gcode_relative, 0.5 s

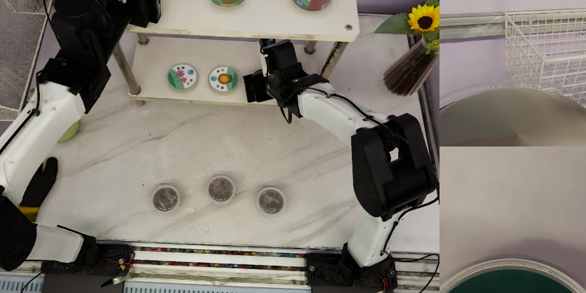R 455 -101 79, 60 19 -78, 31 -95 0, 83. L 482 168 384, 96 -27 -2, -27 -96 0, 82. Camera -41 -5 868, 36 1 -93, 4 -100 0

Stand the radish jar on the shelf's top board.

T1 G91 G1 X-3.6 Y-3.2 Z4.7 A0.2 B-1.1 C-0.5 S92.6
T2 G91 G1 X-6.7 Y1.3 Z-1.8 A0.4 B0.4 C0.4 S92.6
